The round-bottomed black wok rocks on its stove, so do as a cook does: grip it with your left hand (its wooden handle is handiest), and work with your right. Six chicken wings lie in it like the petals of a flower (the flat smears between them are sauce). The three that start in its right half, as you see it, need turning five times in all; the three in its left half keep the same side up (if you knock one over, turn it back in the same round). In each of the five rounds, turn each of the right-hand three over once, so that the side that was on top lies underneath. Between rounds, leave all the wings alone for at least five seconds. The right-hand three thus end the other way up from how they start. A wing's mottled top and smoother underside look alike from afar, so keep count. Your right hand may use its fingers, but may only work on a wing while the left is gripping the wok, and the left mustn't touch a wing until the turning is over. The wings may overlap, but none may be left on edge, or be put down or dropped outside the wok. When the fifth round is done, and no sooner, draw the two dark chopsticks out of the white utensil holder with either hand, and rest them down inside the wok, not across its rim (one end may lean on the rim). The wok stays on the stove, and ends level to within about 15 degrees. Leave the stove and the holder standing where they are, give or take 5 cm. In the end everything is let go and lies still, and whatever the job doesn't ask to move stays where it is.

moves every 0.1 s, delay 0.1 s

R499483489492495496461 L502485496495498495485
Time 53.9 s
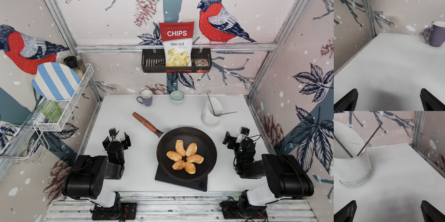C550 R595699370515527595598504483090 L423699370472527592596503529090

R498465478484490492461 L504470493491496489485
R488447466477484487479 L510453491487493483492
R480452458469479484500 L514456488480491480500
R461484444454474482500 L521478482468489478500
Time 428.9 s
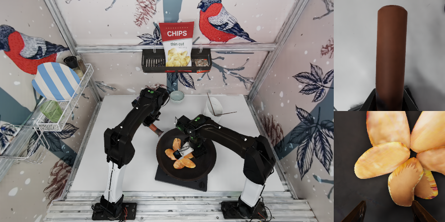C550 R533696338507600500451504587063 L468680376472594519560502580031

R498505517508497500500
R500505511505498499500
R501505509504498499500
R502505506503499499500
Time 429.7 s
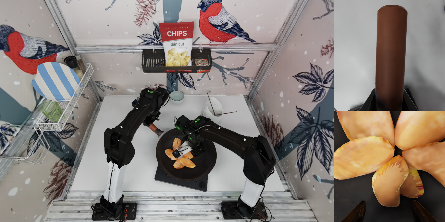C550 R532698343507599509448496585064 L468680376472594519560502580031

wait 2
R503507500499504501494
R506513501500507501494
R506517501500507501493
R505515504500506501500
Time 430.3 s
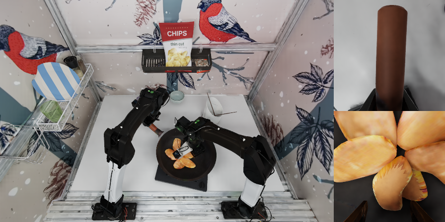C550 R533701343507599508449497586057 L468680376472594519560502580031

R502511506501504502500
R501510506501503502500
R501510504
R501509503
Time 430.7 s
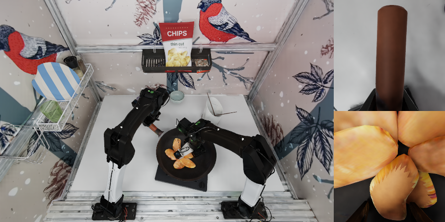C550 R534704344507599508451496587055 L468680376472594519560502580031

R501508502
R501507502
R502507501
R502507500
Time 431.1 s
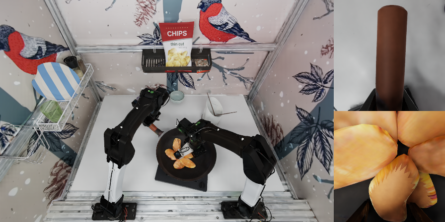C550 R534704344507599509451496587055 L468680376472594519560502580031

R502507500
R502507500
R502506500
R502506500
R502506500
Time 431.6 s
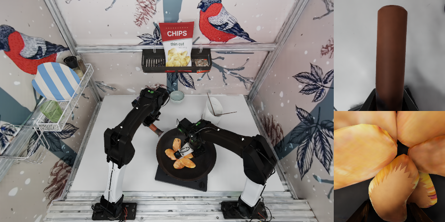C550 R534704344506599509451495587055 L468680376472594519560502580031

R502506500
R502506500
R502506500
R502506500
R502506500499501499495
R502506500499501499495
R502506500499501499492
R502506499499501499492
R503506498499501499492
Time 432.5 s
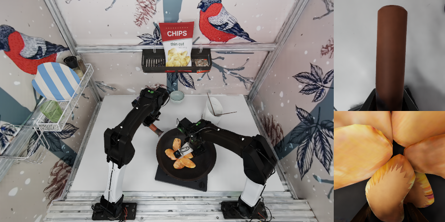C550 R534705345505599510452494587046 L468680376472594519560502580031

R503506497498501498492
R504505496498501498492
R504505496497501498492
R504505496497501498495
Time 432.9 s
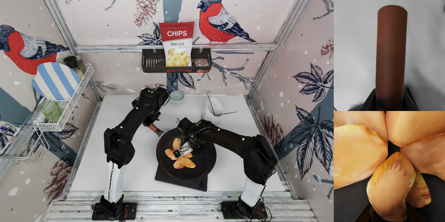C550 R534705345504599511452492587040 L468680376472594519560502580031

R504505495497501498495
R504505495497501498506
R504505495497501498500
R504505496497501498500
R504505496497500498500
R503501495497500498500
R502497494497500498500
R501493493497500498500
R500488493497500498500
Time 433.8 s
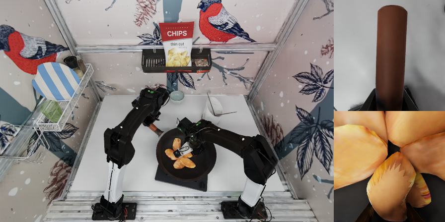C550 R534705345504599511453492588039 L468680376472594519560502580031

R500488493498500498500
R498489496
R497489498
R496488499
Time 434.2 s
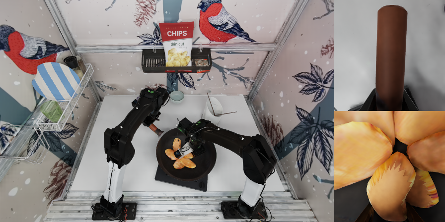C550 R535704344507599508454496589039 L468680376472594519560502580031

R496488500
R496488500
R495489501
R494491502
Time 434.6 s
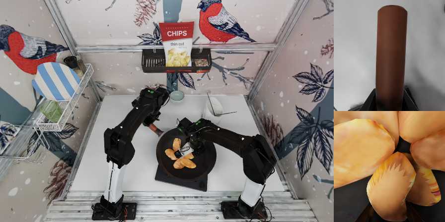C550 R536704343508599507454498589039 L468680376472594519560502580031

R494493503502499502500
R495495502
R497497502
R498498501
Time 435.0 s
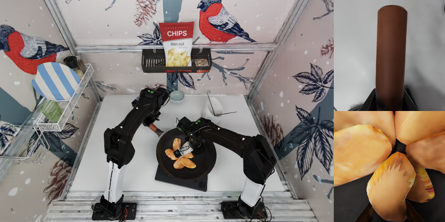C550 R535702344507599507453497588039 L468680376472594519560502580031

R499498502
R499499502
R499499502
R499499501
R499499501
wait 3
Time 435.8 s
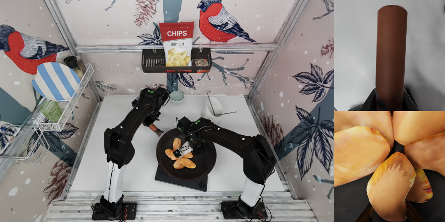C550 R534702344507599508453496588039 L468680376472594519560502580031

hold
hold
hold
hold
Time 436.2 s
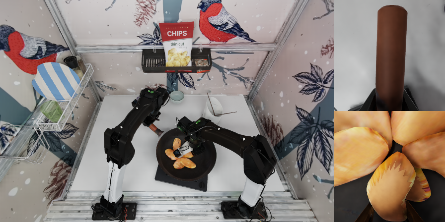C550 R534702344506599509453495588039 L468680376472594519560502580031

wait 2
R504500496501509498500
R506499494503518497500
R510498491505528495500
R512497489506534494500
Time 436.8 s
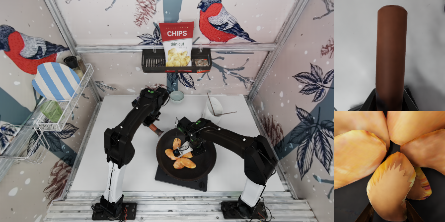C550 R534702343507599509458494591039 L468680376472594519560502580031

R515497488507536494500
R516498488507536494500
R515503492505526495500
R513508497503517496500
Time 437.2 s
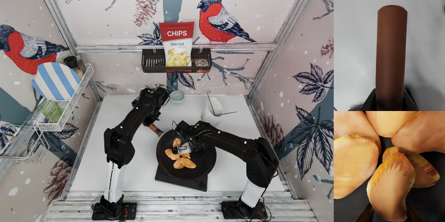C550 R536701340513598512487490599039 L468680376472594519560502580031

R512510500502509497500
R509510502502505498500
R505506504502503499515
R503503505502502499515
